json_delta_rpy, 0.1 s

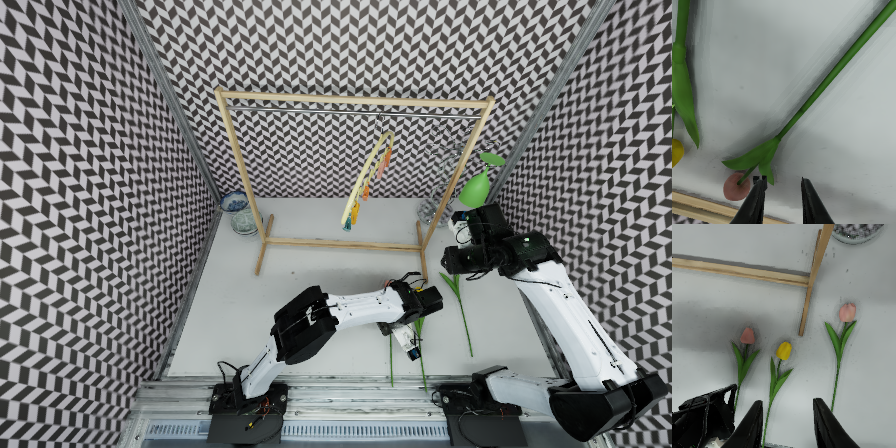R 277 -223 264, 44 12 -89, 14 -99 -7, 36. L 199 -84 61, 26 0 -96, -43 90 -11, 28. Camera -108 72 902, 62 0 -78, 0 -100 0

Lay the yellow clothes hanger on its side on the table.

{"right": {"position": {"x": -4.0, "y": 11.9, "z": 2.6}, "rotation": {"roll": 2.7, "pitch": -2.8, "yaw": -0.3}, "grip": 0.39}, "left": {"position": {"x": 6.0, "y": 12.7, "z": 0.9}, "rotation": {"roll": -1.5, "pitch": -0.1, "yaw": 4.0}, "grip": 0.29}}
